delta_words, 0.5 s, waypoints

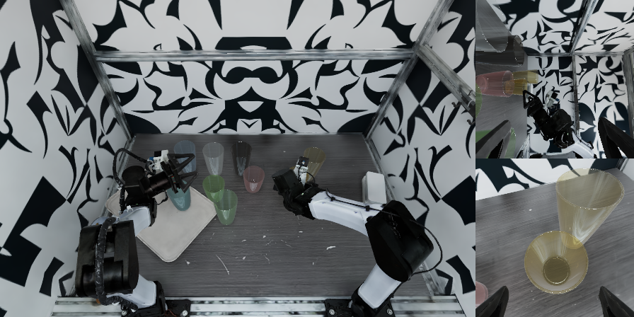R 218 781 522, 26 57 78, 95 1 -32, 90. L -145 661 501, 82 0 57, 0 -100 -1, 90. Camera 894, 0 78 63, 100 0 0

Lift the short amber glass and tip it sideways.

R right 16 down 46 away 38 tipaway 0 L right 1 down 1 away 1 tipaway 0 open 1
